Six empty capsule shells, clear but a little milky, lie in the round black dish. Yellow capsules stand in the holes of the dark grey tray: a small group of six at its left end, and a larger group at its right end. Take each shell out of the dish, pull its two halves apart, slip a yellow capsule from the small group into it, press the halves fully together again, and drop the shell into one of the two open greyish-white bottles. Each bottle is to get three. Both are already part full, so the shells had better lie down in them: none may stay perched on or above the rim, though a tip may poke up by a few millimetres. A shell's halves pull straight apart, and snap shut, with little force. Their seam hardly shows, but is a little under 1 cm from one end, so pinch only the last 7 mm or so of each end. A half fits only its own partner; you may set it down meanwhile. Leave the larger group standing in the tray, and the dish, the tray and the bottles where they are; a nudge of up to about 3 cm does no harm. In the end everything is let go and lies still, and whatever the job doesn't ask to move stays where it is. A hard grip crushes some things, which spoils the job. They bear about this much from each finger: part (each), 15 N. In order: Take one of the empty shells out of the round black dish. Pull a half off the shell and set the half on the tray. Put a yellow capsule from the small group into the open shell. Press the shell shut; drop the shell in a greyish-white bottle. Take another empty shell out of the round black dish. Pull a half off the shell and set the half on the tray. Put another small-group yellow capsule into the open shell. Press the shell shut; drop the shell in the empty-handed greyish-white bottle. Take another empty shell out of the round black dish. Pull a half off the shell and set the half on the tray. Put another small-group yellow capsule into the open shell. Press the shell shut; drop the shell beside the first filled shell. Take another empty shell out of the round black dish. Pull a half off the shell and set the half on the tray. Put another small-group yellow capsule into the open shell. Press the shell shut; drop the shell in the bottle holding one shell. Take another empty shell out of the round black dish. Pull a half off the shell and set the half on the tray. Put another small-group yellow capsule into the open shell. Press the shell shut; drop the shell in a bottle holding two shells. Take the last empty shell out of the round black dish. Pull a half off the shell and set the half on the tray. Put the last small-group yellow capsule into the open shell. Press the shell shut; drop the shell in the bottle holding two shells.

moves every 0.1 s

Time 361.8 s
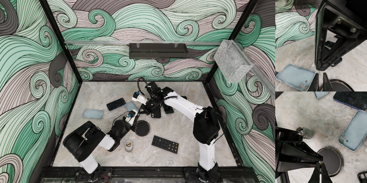C549 R502688365439579496538533586004 L501692364560516578579505439010

hold
R500501502501500499524
R501501502501500499524
R498499501500500501513 L500502500
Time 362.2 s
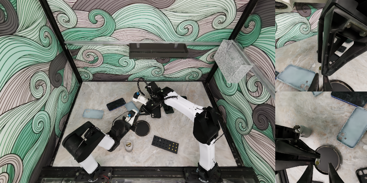C549 R503689365442581497540532586027 L500692364559516579579506439010

R495497501 L501504499
R494496500500499503500 L501505499
R494496500500499503500 L501504499
R494492500501499504500 L500508498497501502500
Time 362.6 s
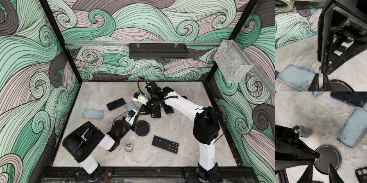C549 R503689365442581498540531586027 L500692364559516579579506439010

R495490499501499504500 L500513498496501503500
R496483498503499505500 L500515498495501504500
R496475497504499506500 L499515497495501504500
R507475496505506504500 L500513498495501502500
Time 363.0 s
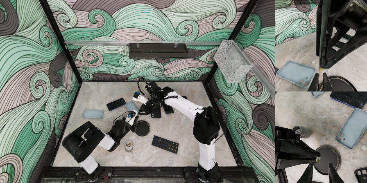C549 R503688365441581499540531586027 L500695363559521578579506439010

R518474494505514503500 L501509499496500499500
R526483488505521501500 L501506500497500497500
R528494486505526498500 L501506501497500496500
R526504487504528497500 L502506501498500497500
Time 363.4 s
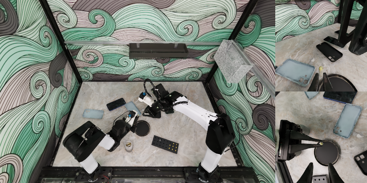C549 R510684361442581509552528581027 L500696363558522578580504439010

R523508488504530496500 L502503501
R520509486504530497500
R520508486505531497500
R521508487505531497500
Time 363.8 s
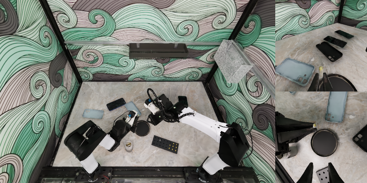C549 R518690352453585525574523563027 L500697363558522578580502440010

R522508488505532497500
R523510488504532497500
R524511487504533497500
R525512487503533497500
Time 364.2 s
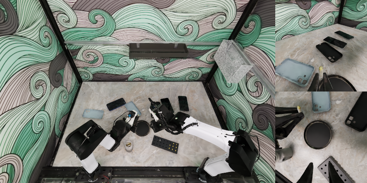C549 R523694345466587536589517542027 L500697364559521578580501440010

R525513487503533496500
R527515487502534496500
R529517485502534495500
R531520484501534495500
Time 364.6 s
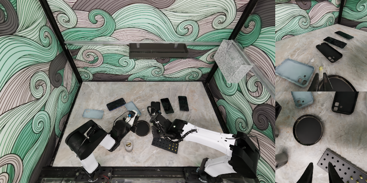C549 R527699339481588543598514516027 L500697364559521578580501440010

R532521484501534495500
R530525487500534494500
R527531489500533493500
R523536494499532492500
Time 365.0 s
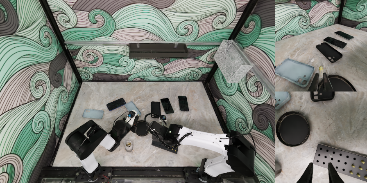C549 R532706335496590543599510488027 L500697364559521578580501440010

R520535497499530493500
R517527500501525494500
R513519501503517496500
R509512502504510497500
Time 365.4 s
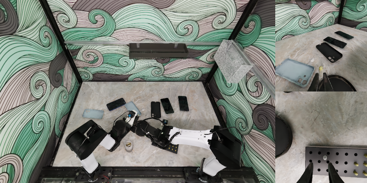C549 R534715334508592539594505467027 L500697364559521578580501440010

R508510503505506497500
R508509502504504497500
R510510501504502495500
R512512500503502494500
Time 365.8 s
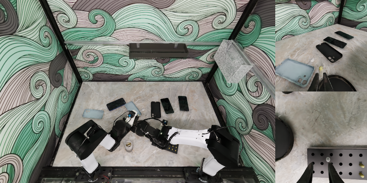C549 R533716334508592540593507465027 L500697364559521578580501440010

R514513499502502492500
R514513499502502492500
R514512499502501492500
R513509499503501493500
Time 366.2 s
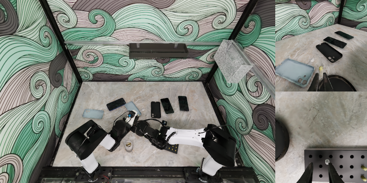C549 R533719334510592538593505464027 L500697364559521578580501440010

R513508499503501493500
R514506499503501494500
R514506499503501494500
R514505499503501494500
